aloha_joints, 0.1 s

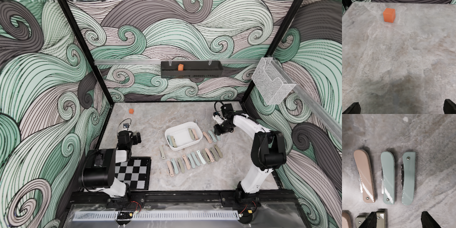R joints 5 103 76 -50 -3 -13, 380 -262 83, 22 7 -97, 32 -95 1, 50. L joints 4 89 24 34 -3 -3, 379 332 63, 85 9 -52, 11 -99 1, 93. Camera -125 58 876, 64 0 -76, -1 -100 -1
[0.065, 1.559, 0.419, 0.588, -0.047, -0.047, 1.00, 0.088, 1.806, 1.328, -0.865, -0.045, -0.224, 0.54]

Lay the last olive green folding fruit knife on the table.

[0.065, 1.559, 0.419, 0.588, -0.047, -0.047, 1.00, 0.224, 1.772, 1.411, -0.990, 0.024, -0.059, 0.62]
